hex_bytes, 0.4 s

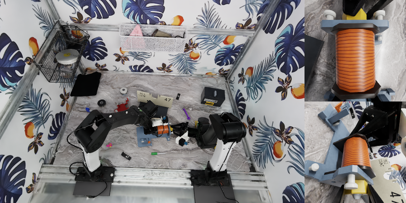R 144 885 403, -94 21 28, -6 -88 46, 33. L 33 883 394, 43 90 1, 13 -6 -99, 26. Camera 936, 2 83 56, 100 -2 0

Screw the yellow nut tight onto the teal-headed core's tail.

7FE7FC7F48A57FA944FFF7FD7F97F99668078A2FFF
